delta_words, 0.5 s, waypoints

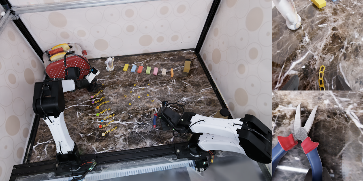R 148 843 367, -14 86 49, 96 0 27, 14. L -275 821 634, 56 62 55, 67 4 -74, 56. Camera 859, -2 82 57, 100 2 0

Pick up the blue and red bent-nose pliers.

R left 2 up 8 away 2 tipaway 1 tipleft 2 close 14 L right 0 tipaway 0 close 1
